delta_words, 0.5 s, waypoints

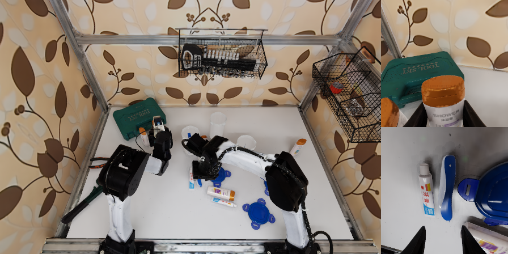R 35 831 388, -19 98 -2, 98 19 5, 46. L -162 770 620, -26 16 95, 97 4 26, 41. Camera 887, -1 78 63, 100 1 0

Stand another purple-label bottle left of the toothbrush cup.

R up 5 tipleft 1 close 1 L right 2 down 5 away 26 tipaway 15 ccw 10 tipleft 2 close 7
